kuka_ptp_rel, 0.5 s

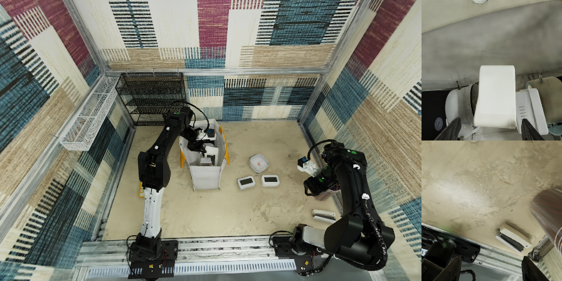R joints -20 72 69 -86 0 -46, 178 -372 167, 0 0 -100, 43 -90 0, 60. L joints -16 130 129 -78 36 82, 431 81 156, -3 -61 -79, -98 15 -8, 57. Camera -117 61 883, 63 -1 -78, -3 -100 -1

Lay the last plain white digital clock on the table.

R: GRIP(60.1)
L: PTP_REL {A1 -1.20, A2 2.25, A3 -0.16, A4 1.05, A5 -0.66, A6 -1.63}
L: GRIP(58.0)
